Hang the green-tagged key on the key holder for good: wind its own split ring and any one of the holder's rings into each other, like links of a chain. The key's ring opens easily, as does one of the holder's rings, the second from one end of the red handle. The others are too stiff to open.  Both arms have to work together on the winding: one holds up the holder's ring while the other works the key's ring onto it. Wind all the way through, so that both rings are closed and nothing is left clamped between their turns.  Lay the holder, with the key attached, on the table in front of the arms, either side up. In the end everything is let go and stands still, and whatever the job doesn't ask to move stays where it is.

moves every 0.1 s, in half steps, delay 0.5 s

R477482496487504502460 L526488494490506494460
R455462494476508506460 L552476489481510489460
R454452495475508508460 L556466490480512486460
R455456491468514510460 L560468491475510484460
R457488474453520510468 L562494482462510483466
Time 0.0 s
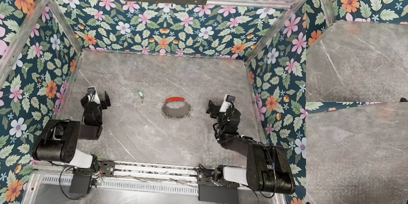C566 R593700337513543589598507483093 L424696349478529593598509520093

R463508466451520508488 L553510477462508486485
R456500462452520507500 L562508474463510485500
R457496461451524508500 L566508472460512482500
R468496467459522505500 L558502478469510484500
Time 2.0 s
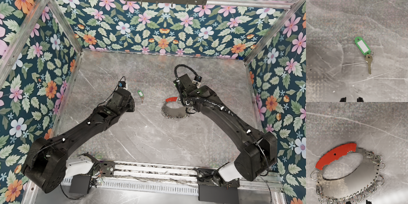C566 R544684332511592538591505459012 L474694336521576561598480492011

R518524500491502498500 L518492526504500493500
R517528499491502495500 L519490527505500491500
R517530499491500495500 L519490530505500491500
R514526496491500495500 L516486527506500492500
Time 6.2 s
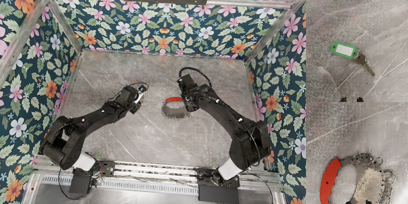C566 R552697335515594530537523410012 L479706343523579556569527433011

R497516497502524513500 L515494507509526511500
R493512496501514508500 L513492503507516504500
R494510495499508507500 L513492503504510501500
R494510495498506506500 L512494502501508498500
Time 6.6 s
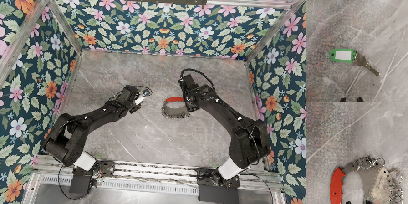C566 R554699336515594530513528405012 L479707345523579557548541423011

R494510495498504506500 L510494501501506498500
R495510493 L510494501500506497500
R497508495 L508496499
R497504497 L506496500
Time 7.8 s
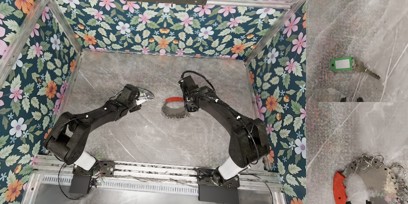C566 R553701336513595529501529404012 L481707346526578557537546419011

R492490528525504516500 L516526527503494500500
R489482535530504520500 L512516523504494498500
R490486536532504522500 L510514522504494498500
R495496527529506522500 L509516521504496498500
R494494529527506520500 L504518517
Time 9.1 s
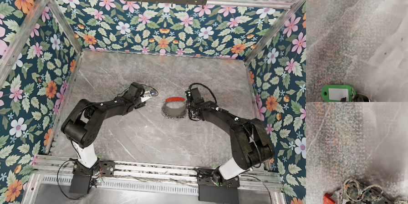C566 R555716337500590543489543410012 L486716355526578557538546420011

R493478515510500506500 L500506500
R494480510509500505500 L500506500
R495480509507500504500 L500506500
R496482507507500504500 L497504500
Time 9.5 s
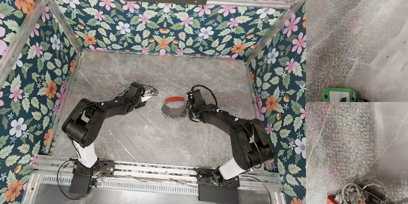C566 R556717338497587549485548413012 L487717355526578557538546420011

R496482507507500504500
R496482507506500502500
R498488506
R499494504
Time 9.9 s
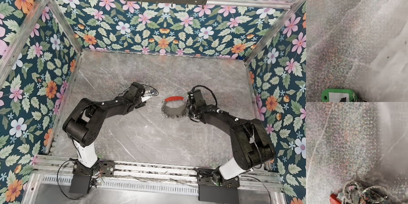C566 R555717339496587550484548414012 L487717356526578557538546420011

R500496503
R500496503
R500496503
R500496503
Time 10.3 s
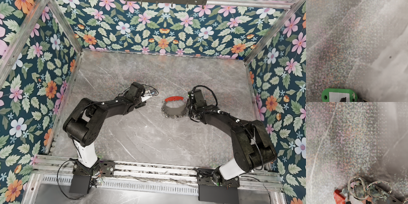C566 R555715340495585552483550415012 L486717356525578558539547420011

R500496503
R499498502
R499498502
R499498502
hold
hold
L501502498500500500489
L501502498500500500489
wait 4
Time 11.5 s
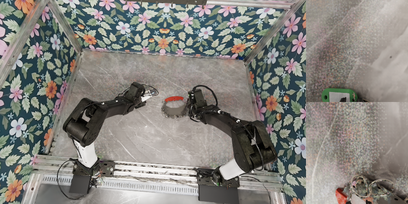C566 R555715340495585552483551415012 L486717356525578558539547421003

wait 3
L505456497501514493498
L514410496504528485498
L523400491508542478498
L529400496512550473498
L535430493512554471498
L540460487510558472498
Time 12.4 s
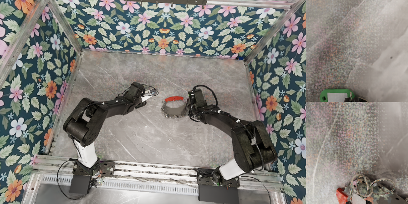C566 R555715340495585552483551415012 L486717356525578558539547421003

L544468485513558469498
L547474485514560468498
L545482484513560469498
L545486481513560469498
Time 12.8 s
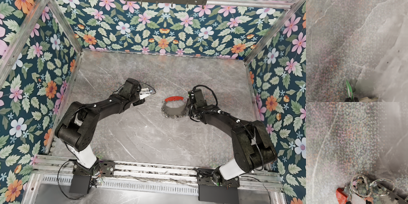C566 R555715340495585552483551415012 L489707356543573553529545415003

L547478482514560468498
L549470486518560466498
L550462490520560464498
L547460490520560464498
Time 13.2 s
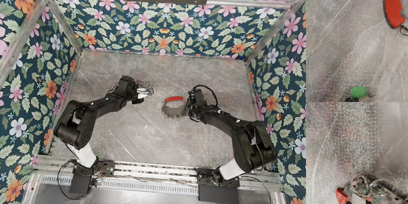C566 R555715340495585552483551415012 L494706355564564543515545412003

L547460488520560464498
L545462484518560463498
L541466480516556466498
L534470479514550468498
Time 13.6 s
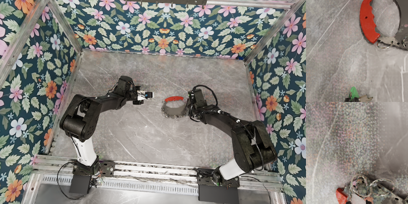C566 R555715340495585552483551415012 L500708352580553526499546411003

L528470479512544473498
L524474478509538477498
L522476480507536480498
L518480479504532480498
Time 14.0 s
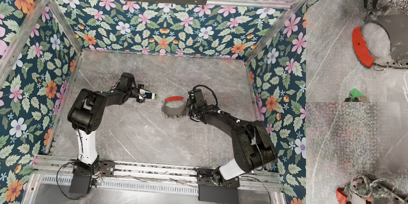C566 R555715340495585552483551415012 L507706352592539508484553416003

L518484479501532483498
L515488476500528484498
L512486479499522489498
L505486478496516492498
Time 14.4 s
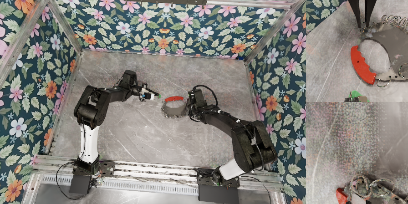C566 R555715340495585552483551415012 L511704352595529495477560423003

L501488483495512493498
L502488486495510493498
L502488488497510495498
L502490491495508496498
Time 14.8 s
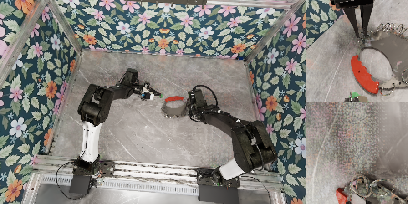C566 R555715340495585552483551415012 L513704351596524486473564427003

L501494493497506497498
L500500494
L498504496
L500502500
